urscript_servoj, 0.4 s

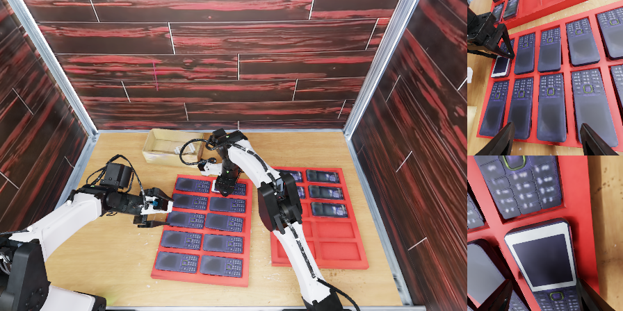R joints 30 144 135 -79 -5 -41, 422 -51 50, -2 9 -100, 94 -34 -5, 63. L joints -10 84 53 -37 44 84, 282 136 126, 14 -73 -66, -95 10 -31, 65. Camera -109 -79 879, 63 1 -77, 0 -100 -1
servoj([0.5168, 2.5135, 2.3575, -1.3797, -0.0913, -0.7112]) # right
rq_move(74) # right
servoj([-0.1688, 1.4630, 0.9298, -0.6421, 0.7709, 1.4680]) # left
rq_move(68) # left

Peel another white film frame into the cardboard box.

servoj([0.4921, 2.4030, 2.2346, -1.2931, -0.0984, 0.3024]) # right
rq_move(75) # right
rq_move(70) # left
